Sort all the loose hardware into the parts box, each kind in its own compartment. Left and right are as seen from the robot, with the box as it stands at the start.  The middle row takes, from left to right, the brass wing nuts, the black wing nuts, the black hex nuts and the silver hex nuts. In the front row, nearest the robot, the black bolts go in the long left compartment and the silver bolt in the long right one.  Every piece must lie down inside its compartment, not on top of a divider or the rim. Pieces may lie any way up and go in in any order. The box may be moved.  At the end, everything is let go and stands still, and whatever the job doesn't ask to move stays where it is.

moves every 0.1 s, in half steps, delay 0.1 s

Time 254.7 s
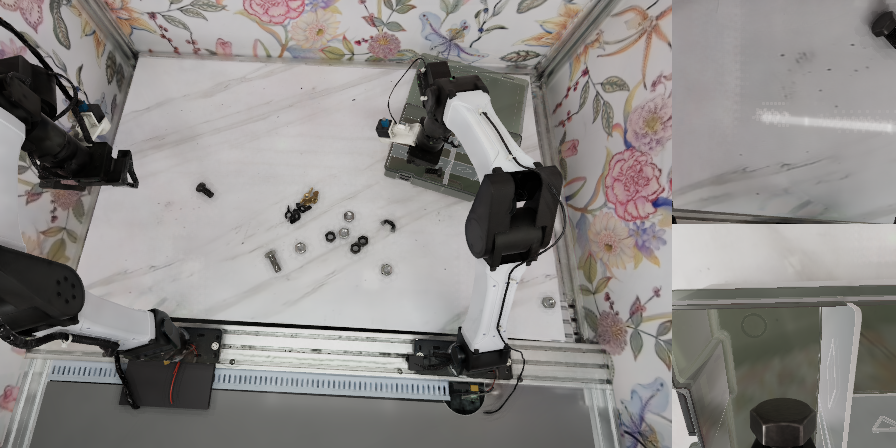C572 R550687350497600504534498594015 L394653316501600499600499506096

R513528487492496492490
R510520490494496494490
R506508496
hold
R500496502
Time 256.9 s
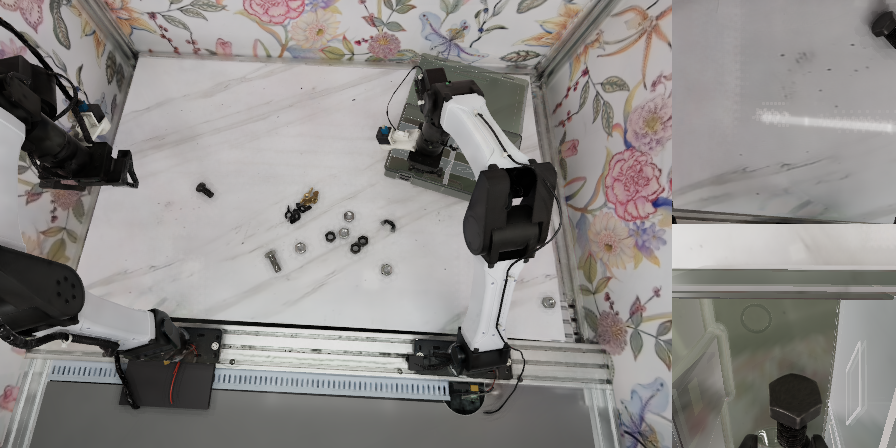C572 R552691349500600501531499595023 L394653316501600499600499506096

hold
hold
R500502496
R500488496
R500474496
R492432496500502502500
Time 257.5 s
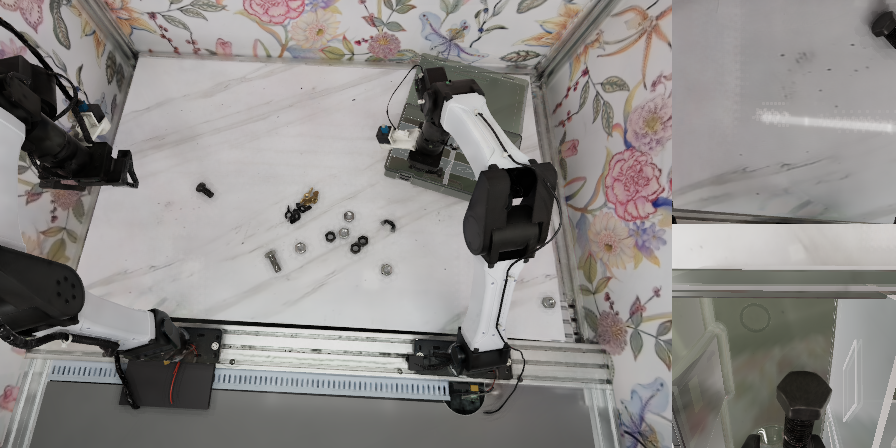C572 R552690348501600500531499595023 L394653316501600499600499506096

R484398495502502504500
R447402486504504510500
R411424472505506516500
R358454468511516528513
R323464480520528537513
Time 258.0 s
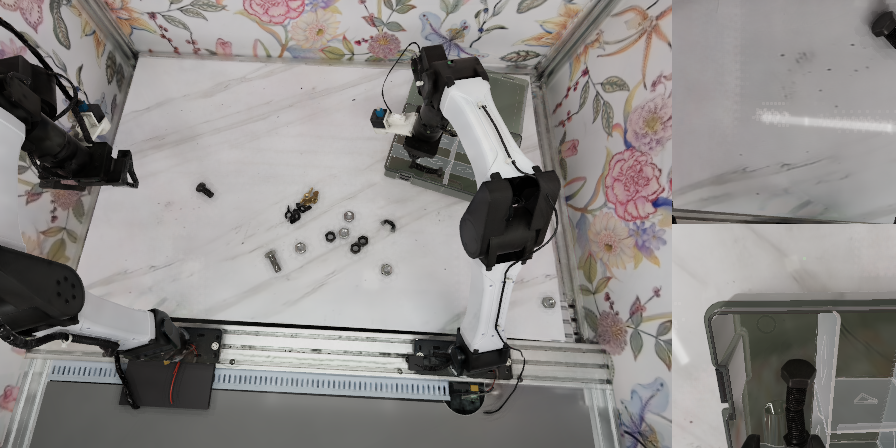C572 R541677348495600504533498594028 L394653316501600499600499506096

R311472485524530541508
R310472495528530543500
R316472498528530543500
R318470500528528543500
R318466500528528545500
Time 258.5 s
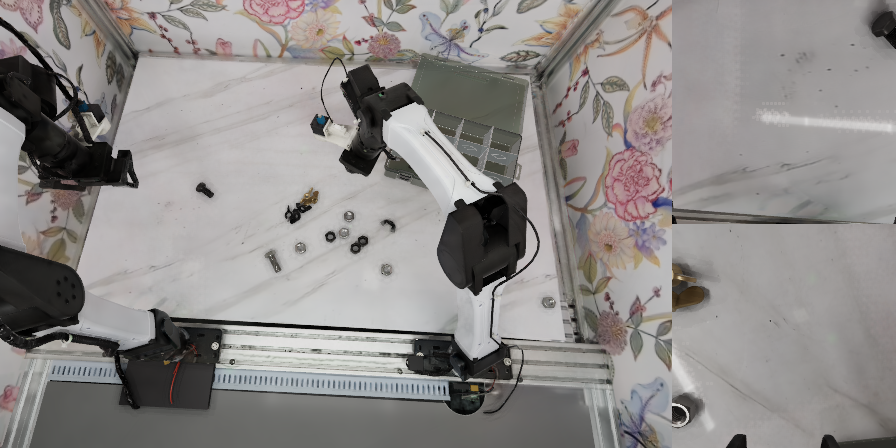C572 R504677341477596515544497590035 L394653316501600499600499506096

R318462500528528545500
R318460498528526545500
R318462500528526545500
R320472502528528543500
R320480508526528541500
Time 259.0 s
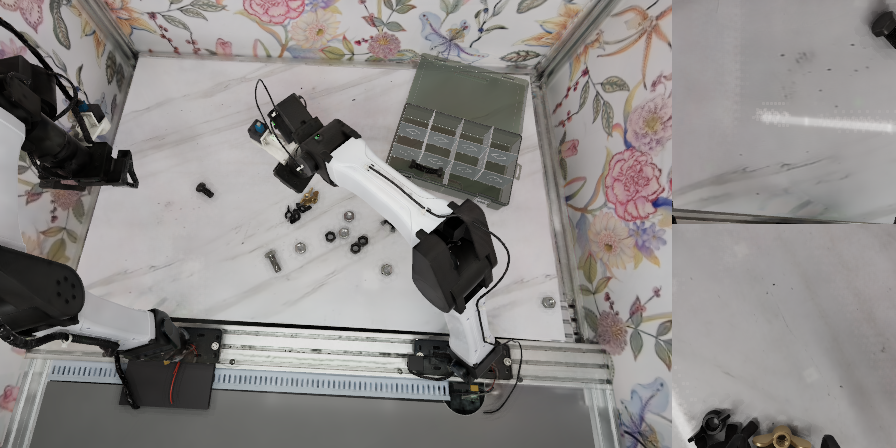C572 R469672334459586529553497585035 L394653316501600499600499506096

R316492510526528541500
R316496510526526543500
R336512510526524539500
R354526509524522535500
R397528515519518527500
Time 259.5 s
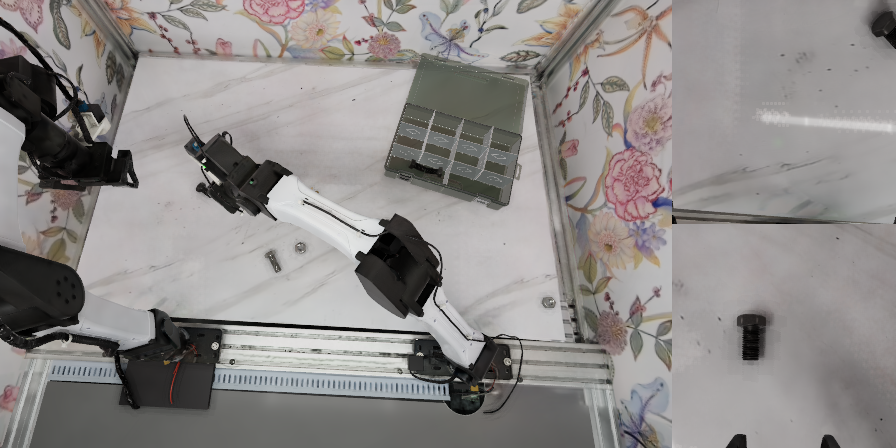C572 R436678328447575540559499581035 L394653316501600499600499506096

R425524519515514523500
R455508522513512517500
R465492522513510517500
R473482523513508515500
R479482525513508513500
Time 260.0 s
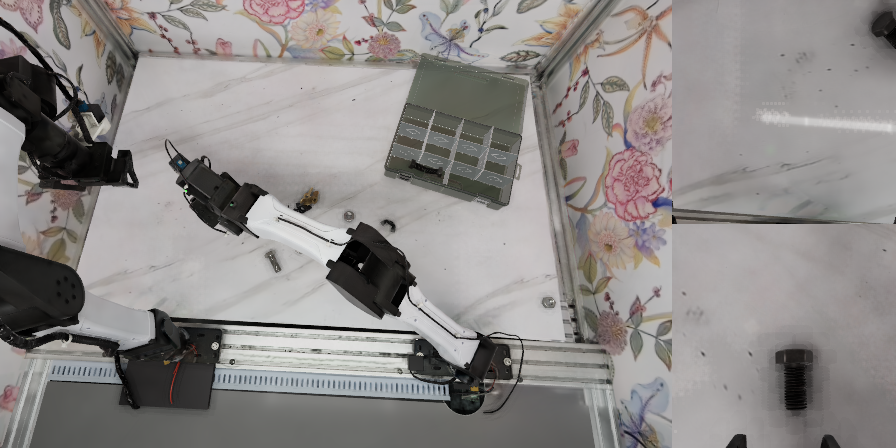C572 R428685327445572543562500579035 L394653316501600499600499506096

R483484523511508512500
R485488523511506512500
R485490521508506510500
R485490521508506510500
R487492519508506508500
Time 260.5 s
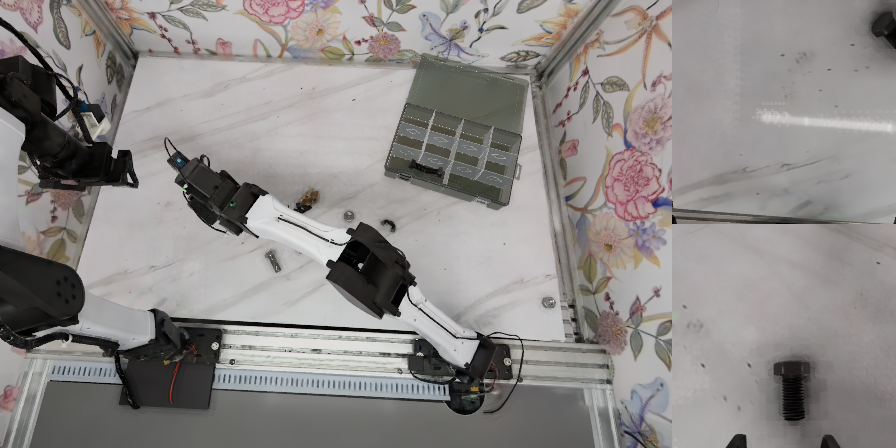C572 R427684328444570545563500578035 L394653316501600499600499506096

R491492512506504508500
R494490508504502506500
R496492504
hold
hold
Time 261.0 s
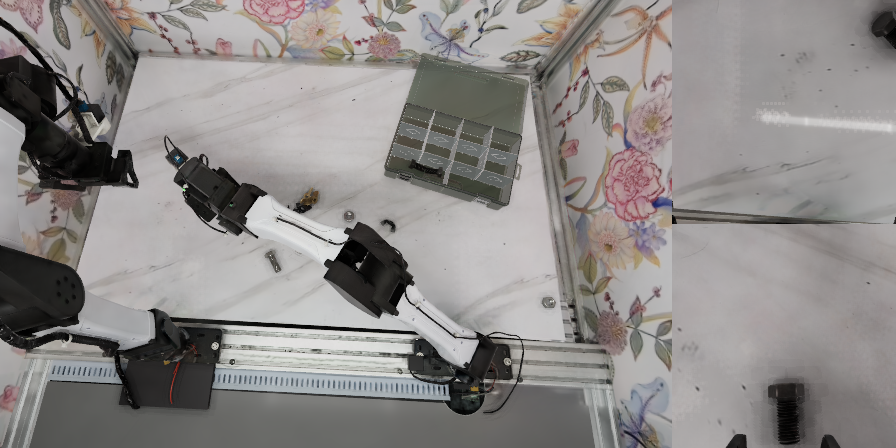C572 R425683330443566548564500577035 L394653316501600499600499506096

R502504498
R504504498
R502504498
R502504498
R502504496
R502504498
R504504498
R502504498
R502502496
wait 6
R496516502500498498500
R490532506498494498500
R485550513498494498500
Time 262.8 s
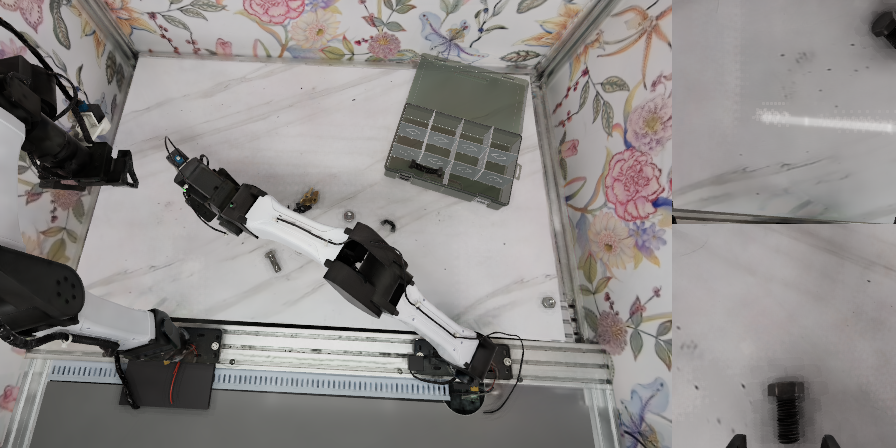C572 R426684330443567548564500577035 L394653316501600499600499506096

R481566517498494498500
R479564517500494498500
R479552519
R481526521
R481510517506498504500
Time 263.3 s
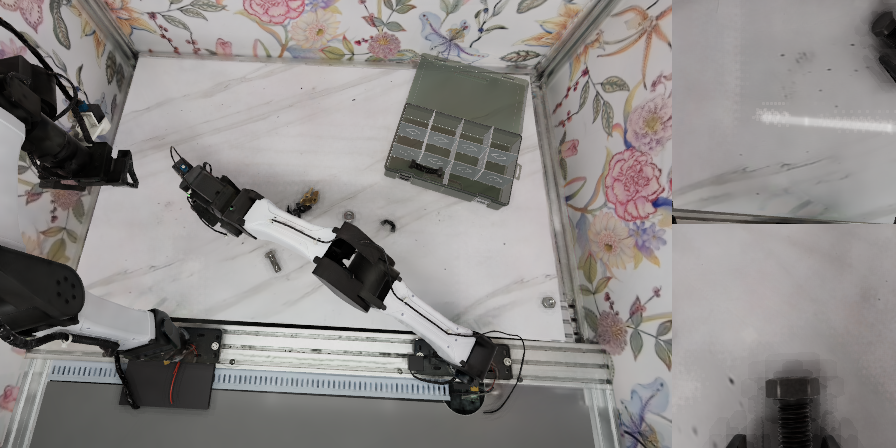C572 R423698331445570544562500578035 L394653316501600499600499506096

R483498515506498504500
R487496513506498504500
R490500508
R492502506
R492502506
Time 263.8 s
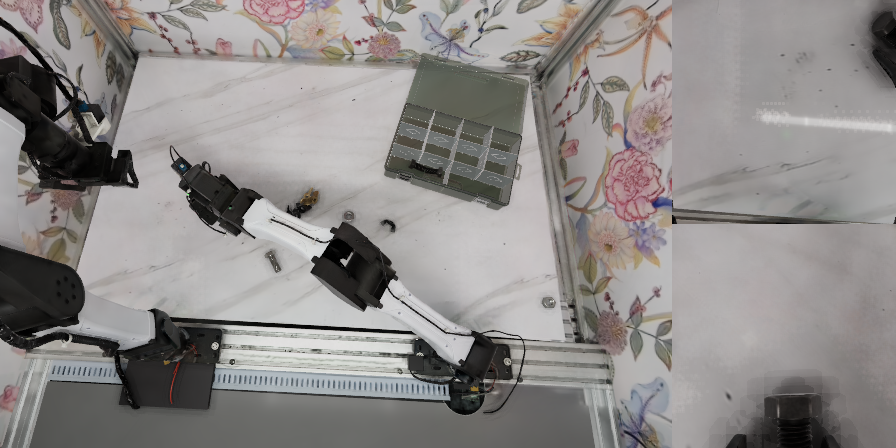C572 R422697332443569545562500578035 L394653316501600499600499506096

R492502506
R494502506
R496500506
R496496504
R496496504
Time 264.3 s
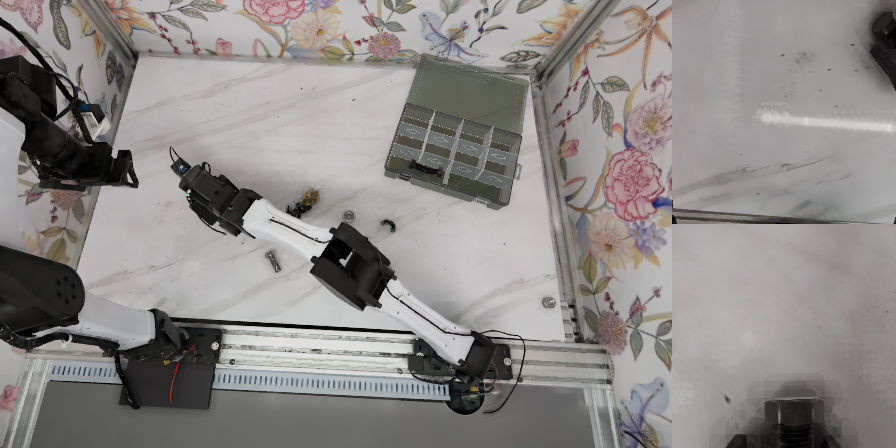C572 R422698332443569545561499579035 L394653316501600499600499506096

R498496504
R498496502
hold
hold
hold
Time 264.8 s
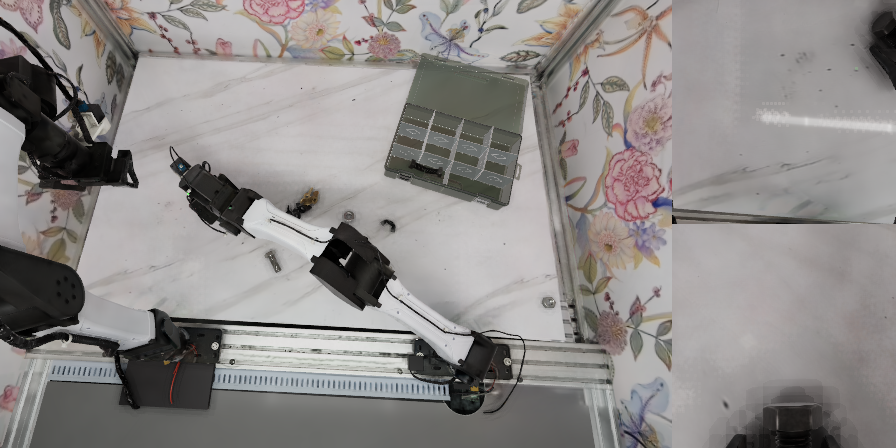C572 R421697333443568546562499579035 L394653316501600499600499506096

hold
R500500500498500500464
R500500500498500500464
R500500500498500500485
R502500500500500500485
R502500500500500500486
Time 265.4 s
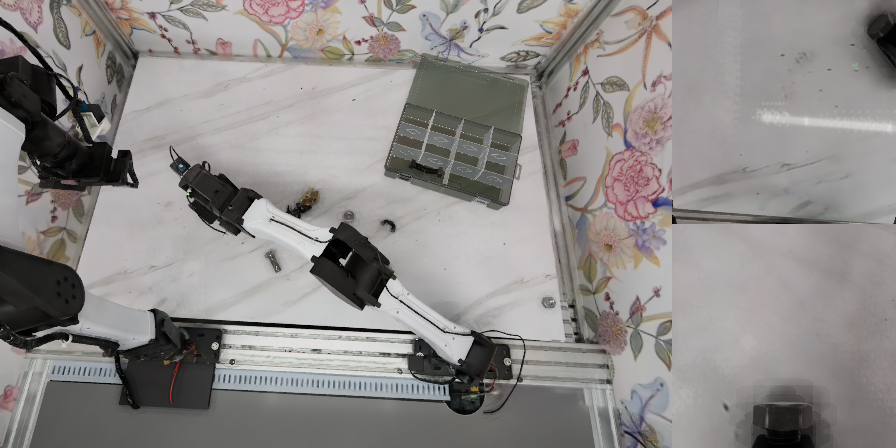C572 R421697333442568546561499579015 L394653316501600499600499506096

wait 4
R506488498
R508478496
R540432494496498494490
R574388489493496488490
R626352494489494480490
R656322505491490480490
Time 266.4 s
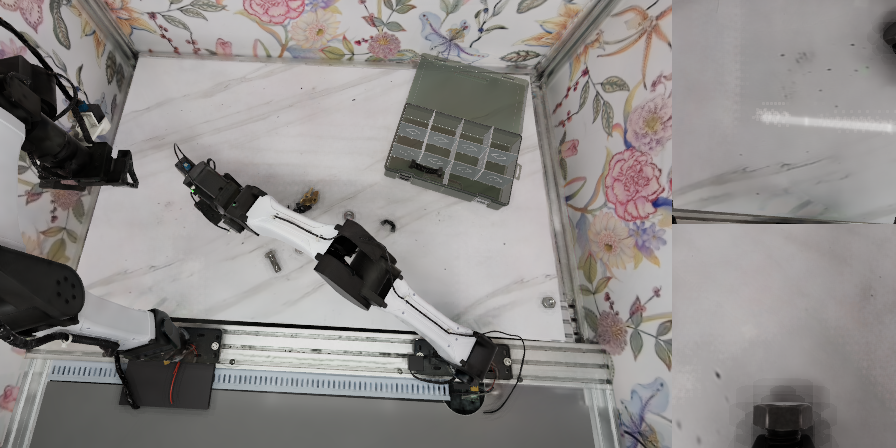C572 R430693332447574541561499580015 L394653316501600499600499506096

R675346516491486478490
R683394518489482472490
R690464497480472461490
R695516475472462449490
R693526467468460447490
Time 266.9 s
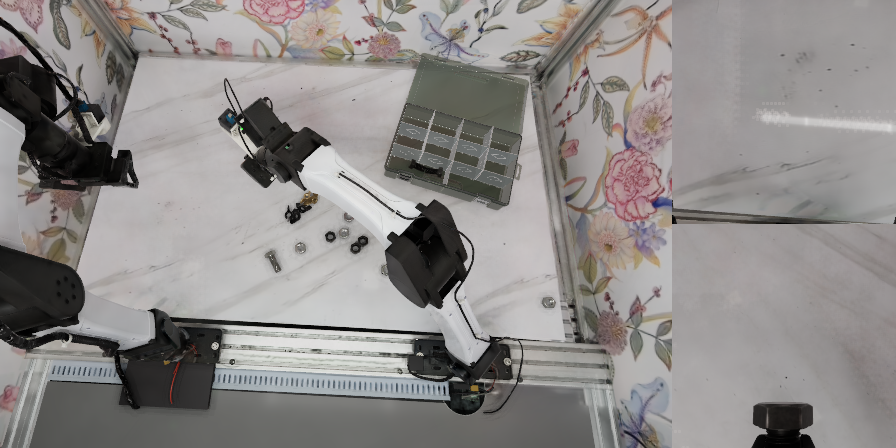C572 R467673341458584534556495583015 L394653316501600499600499506096

R689508471470462453490
R685482479474466461490
R684464486478468465490
R678454490480468467490
R674450494481470469490
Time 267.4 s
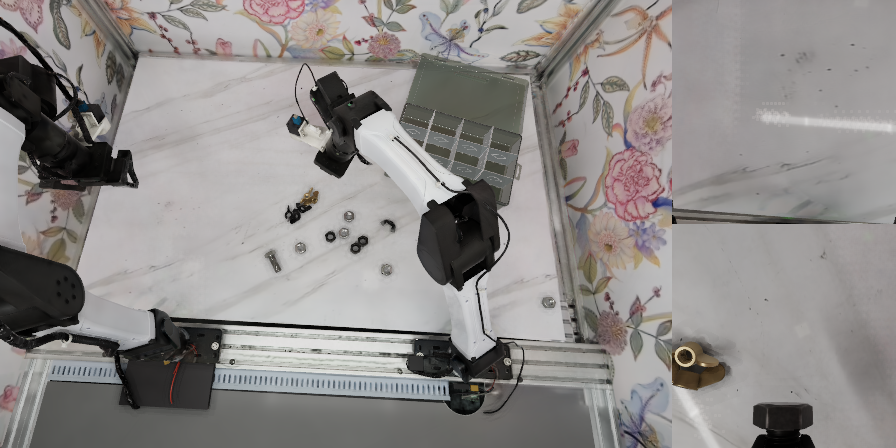C572 R505679345480597513544497590015 L394653316501600499600499506096

R674456496480470467490
R676470496478472465490
R656494497476476467490
R634512500477482469490
R582538498483486479490
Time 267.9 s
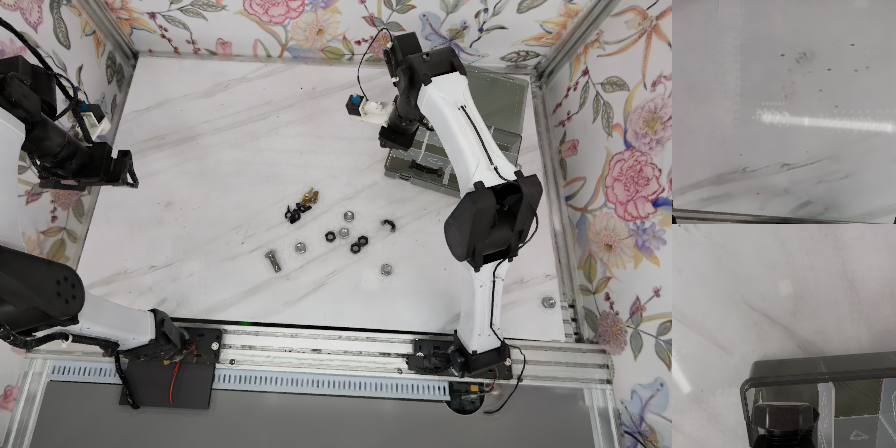C572 R538672353494599509536494593015 L394653316501600499600499506096

R542552500489490486490
R506572490492492492490
R490588490492494496490
R487584485490494496490
R485564485492494496490
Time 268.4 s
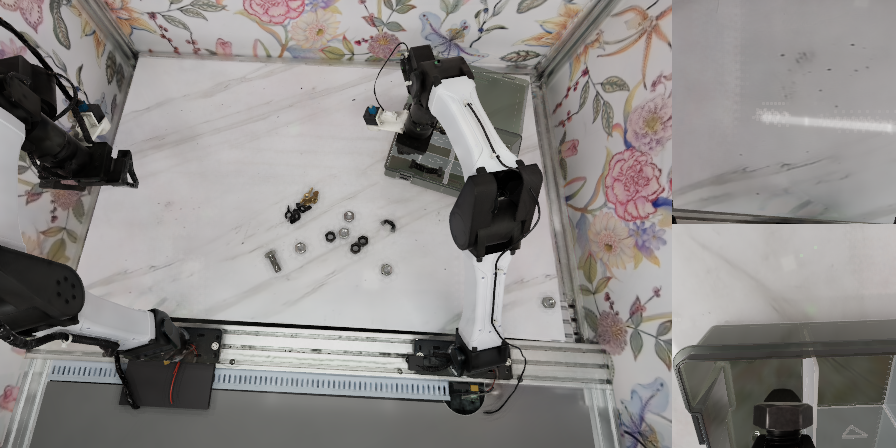C572 R543685354499600504534497594015 L394653316501600499600499506096

R489542484492494498490
R493530476490496496490
R495520476490496496490
R495516476490496496490
R495512476490496496490
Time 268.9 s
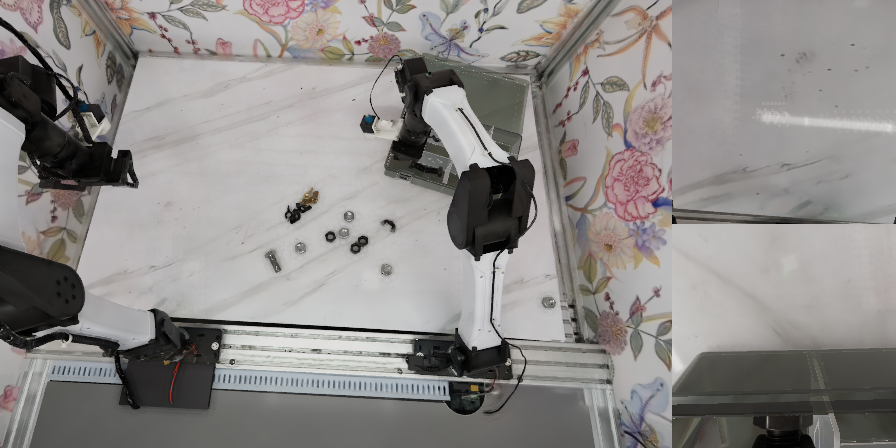C572 R542689354499600504534496594015 L394653316501600499600499506096

R495512476490496496490
R497512476490496496490
R497512476490496496490
R497510478490496496490
R499506482492498498490
R501504488494498498490
R504500490
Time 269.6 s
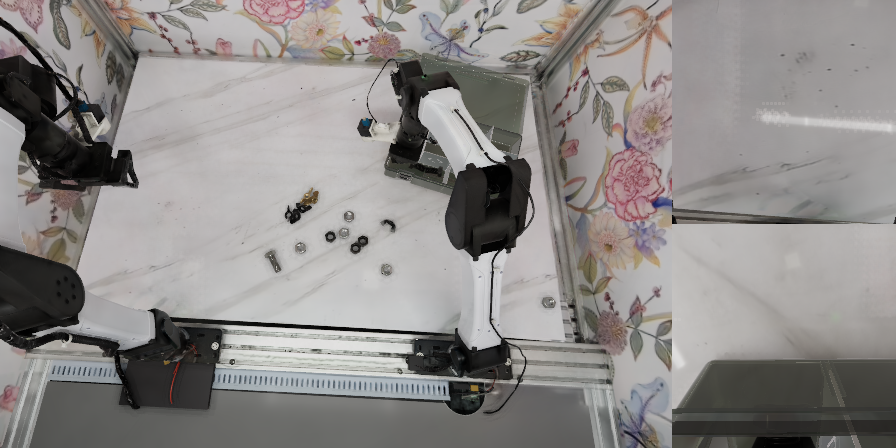C572 R541691353500600502532498595015 L394653316501600499600499506096

R504500492
R502500496
hold
hold
hold
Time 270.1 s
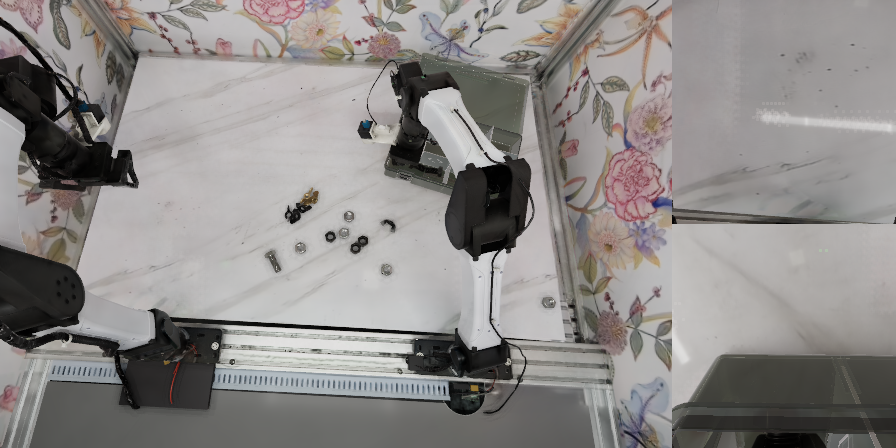C572 R542691352500600500532500595015 L394653316501600499600499506096

hold
hold
R500500502500500500514
R500498502502500500508
R500498502502500500506
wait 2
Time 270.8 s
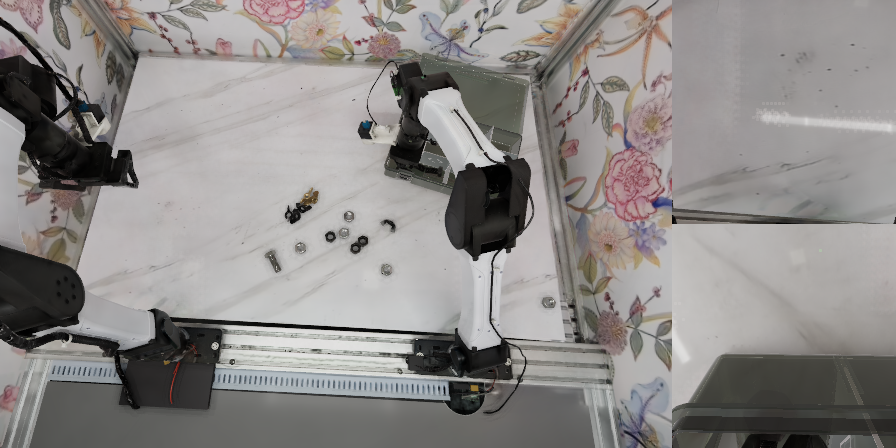C572 R542691352500600500532500595023 L394653316501600499600499506096

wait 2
R502486502
R502474500
R506434496
R510394492502502502500
R491388478502508502500
R470400455500514502500
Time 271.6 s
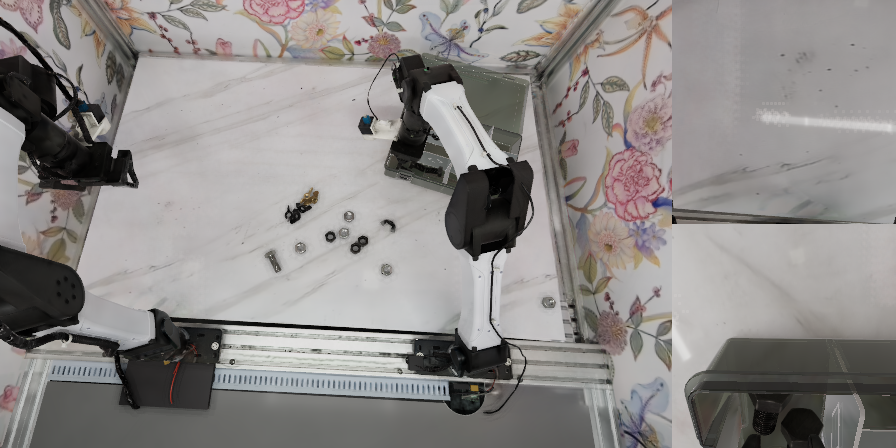C572 R542682353500600502531498595023 L394653316501600499600499506096

R432434425498534502509
R396452411502552504509
R373464394502558504506
R367470398506560504500
R371472404508560504500
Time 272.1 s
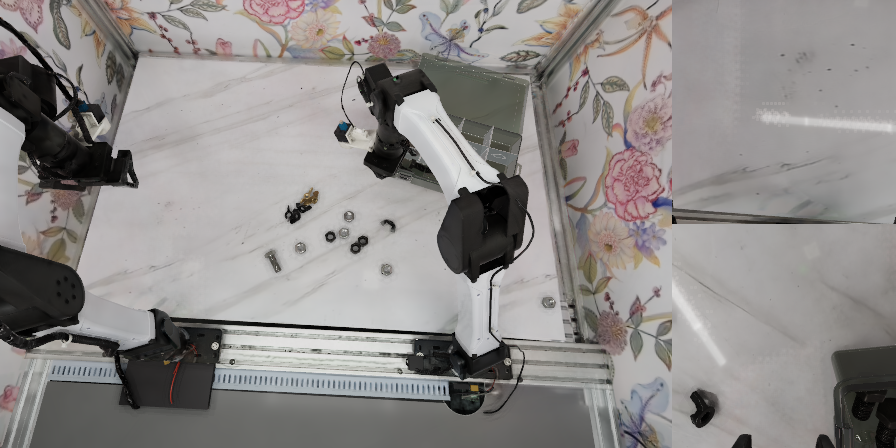C572 R522677333502600497549501587031 L394653316501600499600499506096

R376472408508562506500
R376472408508562506500
R378472406506560506500
R375474404506560506500
R373472404506560506500
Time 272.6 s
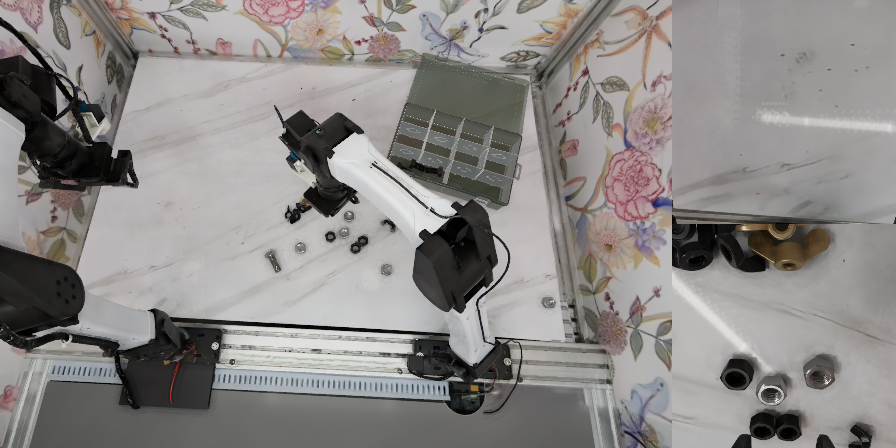C572 R496677311504600498570499572031 L394653316501600499600499506096

R370482410506556508500
R368500414504554508500
R393532427500544504500
R413550440498536500500
R442542463498528500500
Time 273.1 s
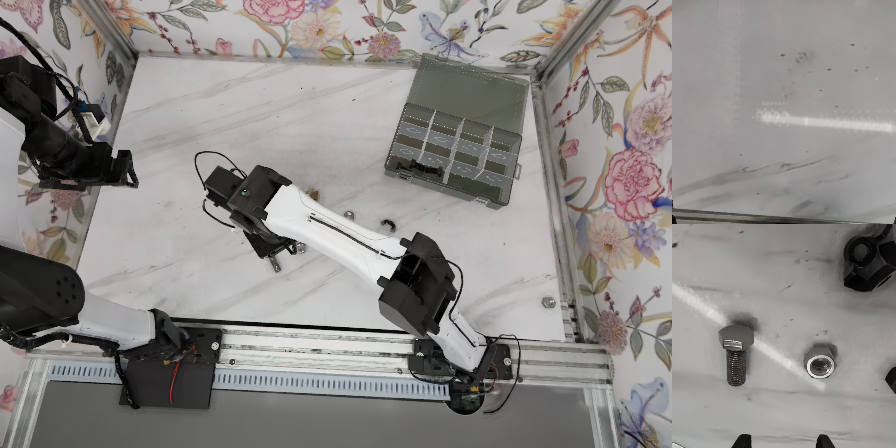C572 R472679292501600500583499556031 L394653316501600499600499506096

R455528480500520504500
R470512495502514506500
R478504501502510506500
R484502505502508506500
R486502505502506504500
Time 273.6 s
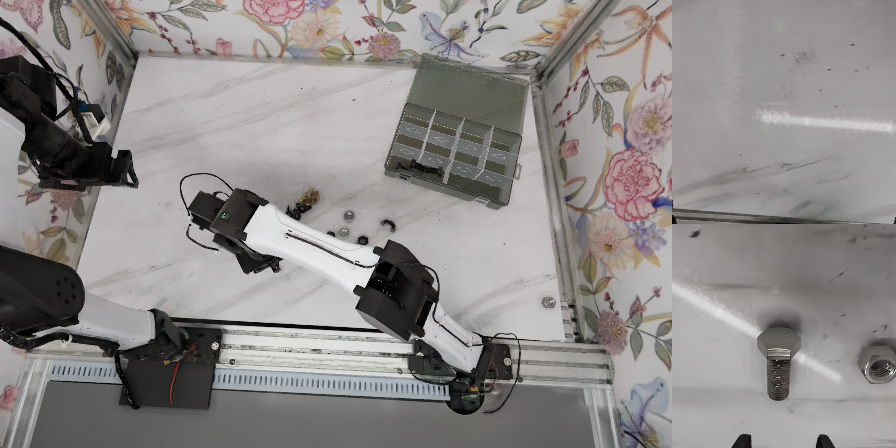C572 R468683289502600499587499550031 L394653316501600499600499506096

R486502505502506504500
R488502505
R488502505
R490502502
R490500502
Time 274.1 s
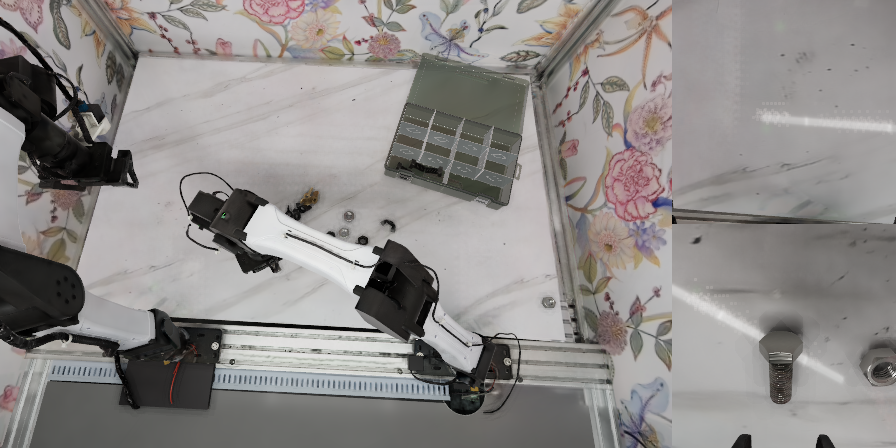C572 R468684289502600499587499549031 L394653316501600499600499506096

R492498502
R494496502
R496498500
hold
hold
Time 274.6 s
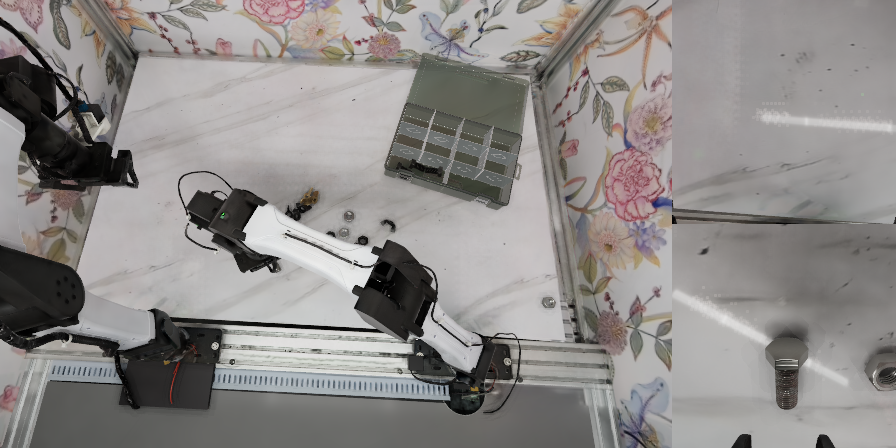C572 R467683289500600500588500548031 L394653316501600499600499506096

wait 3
R494518504500500502500
R488536509502500506500
R490556508
R500572504500500500500
R504568502
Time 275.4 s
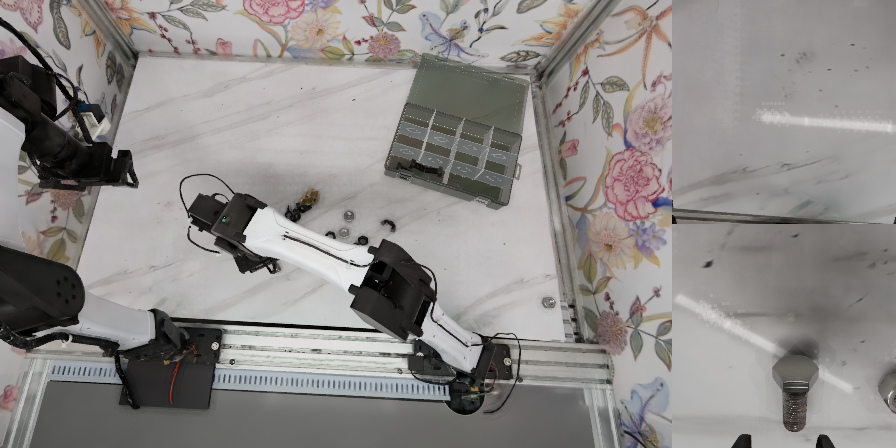C572 R465689290499600501588501548031 L394653316501600499600499506096

R504560502498500498500
R506546500
R508534500498500496500
R512522497
R512516497
